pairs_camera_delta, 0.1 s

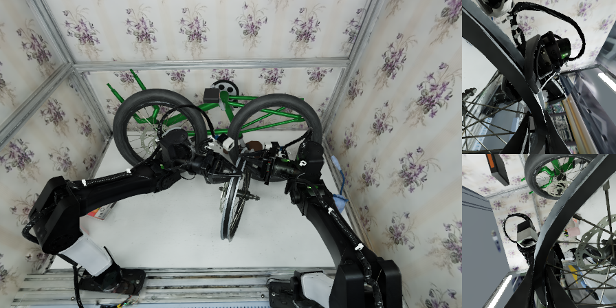R 37 13 660, -95 -23 22, -7 82 57, 15. L 18 56 623, 95 23 -20, -6 -51 -86, 21. Camera 840, 0 -67 -74

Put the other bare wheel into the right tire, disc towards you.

R: position x=+0 y=+0 z=+2 rotation rx=+0.2 ry=+0.5 rz=+0.5 grip=-15 | L: position x=+0 y=+2 z=-2 rotation rx=-0.1 ry=+0.3 rz=+0.4 grip=-1
